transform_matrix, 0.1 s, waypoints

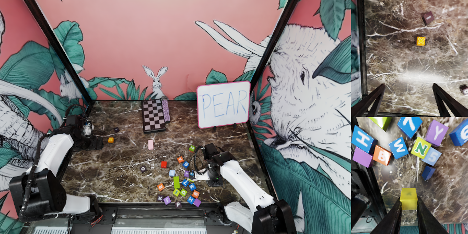R 150 -247 69, 4 0 -100, 100 4 4, 29. L 296 366 127, 28 3 -96, 11 -99 0, 93. Camera -111 -73 895, 62 1 -78, 1 -100 0
right matrix: -0.036 0.999 0.035 0.150 0.999 0.036 0.001 -0.247 -0.001 0.035 -0.999 0.069; gripper: 0.029
left matrix: 0.952 0.111 0.284 0.296 0.108 -0.994 0.028 0.366 0.286 0.004 -0.958 0.127; gripper: 0.093

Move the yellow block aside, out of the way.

right matrix: -0.057 0.998 0.001 0.148 0.998 0.057 -0.005 -0.258 -0.005 0.000 -1.000 0.054; gripper: 0.018
left matrix: 0.951 0.112 0.287 0.296 0.108 -0.994 0.031 0.366 0.288 0.001 -0.958 0.127
